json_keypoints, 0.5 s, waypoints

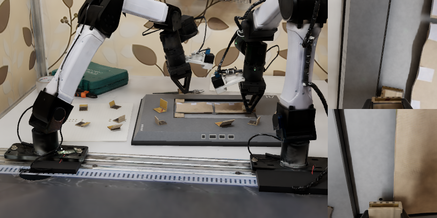R 271 -216 61, 7 4 -100, 100 6 8, 26. L 373 -19 76, 10 -25 -96, -97 -22 -4, 28. Camera -973 -93 534, 93 10 -37, 10 -99 0
{"right": {"points": [262.5, -220.9, 180.4, 248.4, -216.9, 59.1, 294.0, -214.3, 62.5]}, "left": {"points": [361.0, 10.4, 191.5, 349.4, -24.7, 74.9, 395.9, -14.1, 76.8]}}

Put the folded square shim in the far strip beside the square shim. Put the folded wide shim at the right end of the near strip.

{"right": {"points": [258.2, -220.9, 184.0, 245.0, -216.9, 62.8, 288.4, -214.0, 66.0]}, "left": {"points": [364.9, -18.4, 195.6, 349.5, -52.6, 79.4, 394.7, -49.1, 81.2]}}
